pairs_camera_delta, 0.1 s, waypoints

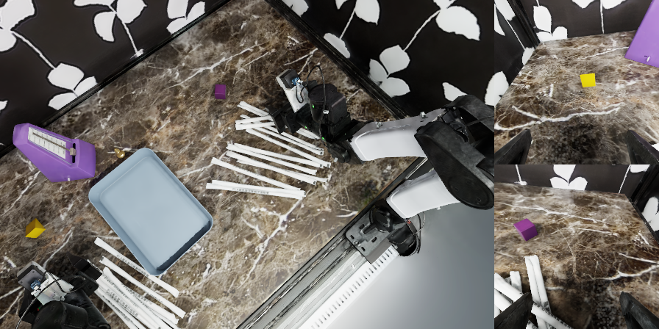R 92 -168 804, -51 -53 68, 78 -62 10, 92. L -410 230 661, -74 -40 54, 64 -65 40, 92. Camera 781, 0 -30 -96

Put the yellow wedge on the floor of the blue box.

R: position x=-9 y=+23 z=-23 rotation rx=-5.8 ry=+6.0 rz=-7.0 | L: position x=-19 y=-22 z=+3 rotation rx=-5.6 ry=+9.1 rz=-2.7
